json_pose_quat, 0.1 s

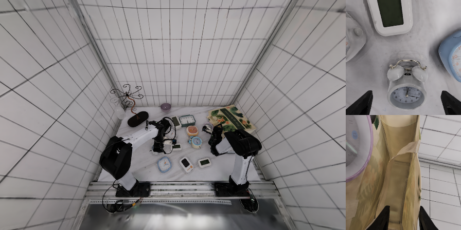R 415 -329 101, 82 -56 -8, 16 10 98, 40. L 259 151 81, 0 1 -100, -100 5 0, 92. Camera -54 60 800, 65 0 -76, 0 -100 0
{"right": {"position": [0.415, -0.329, 0.101], "rotation": [0.624, 0.617, 0.399, 0.265], "gripper": 0.040}, "left": {"position": [0.259, 0.151, 0.081], "rotation": [0.001, -0.689, 0.725, 0.003], "gripper": 0.092}}

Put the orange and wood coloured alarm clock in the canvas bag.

{"right": {"position": [0.416, -0.330, 0.113], "rotation": [0.629, 0.618, 0.381, 0.278]}, "left": {"rotation": [0.002, -0.689, 0.725, 0.003]}}
